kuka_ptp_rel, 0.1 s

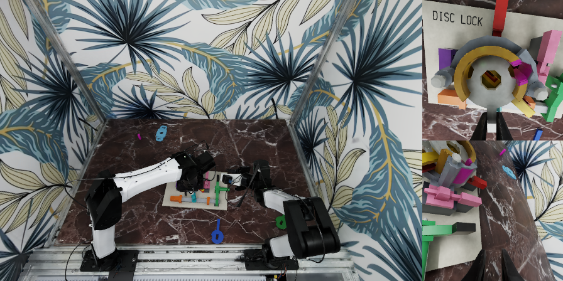R joints 8 82 26 24 -37 -70, 329 -156 96, 58 69 -43, 71 -18 68, 20. L joints -54 111 92 -65 -9 -58, 256 6 98, 17 1 -99, 7 -100 0, 10. Camera -113 -65 890, 62 -1 -79, -1 -100 1

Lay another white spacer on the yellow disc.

R: GRIP(20.2)
L: PTP_REL {A1 -0.46, A2 -0.48, A3 -1.17, A4 0.90, A5 -0.75, A6 -0.39}
L: GRIP(0.0)
